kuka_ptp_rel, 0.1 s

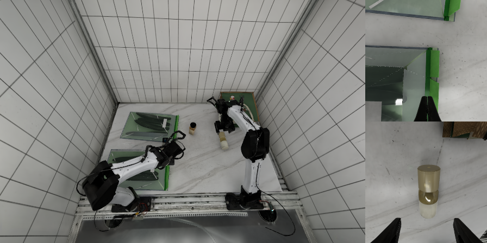R joints 13 121 110 -82 8 11, 389 -236 109, -3 -15 -99, 5 -99 15, 67. L joints -49 80 47 -41 -20 -47, 229 130 70, 44 1 -90, 1 -100 0, 0. Camera -137 67 909, 61 -4 -79, -2 -100 3

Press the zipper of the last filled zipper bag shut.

R: GRIP(67.1)
L: PTP_REL {A1 -6.67, A2 -2.50, A3 -1.46, A4 -3.41, A5 -1.34, A6 -7.38}
